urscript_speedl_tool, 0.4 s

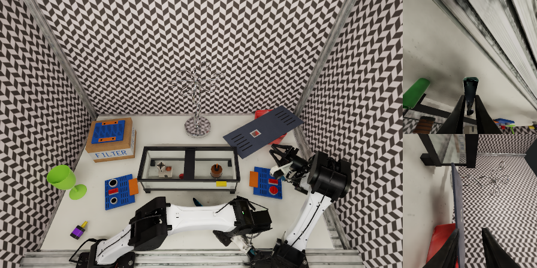R 311 766 533, -77 -1 64, -1 -100 -2, 39. L 81 834 220, -12 98 18, -71 4 -70, 15. Camera 889, 0 78 63, 100 1 0

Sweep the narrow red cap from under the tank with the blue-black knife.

speedl(in_tool([0.000, 0.000, 0.000, 0.00, 0.00, 0.00]), a=5) # right
rq_move(149) # right
speedl(in_tool([-0.046, -0.015, 0.062, 0.07, 0.00, 0.25]), a=5) # left
rq_move(255) # left
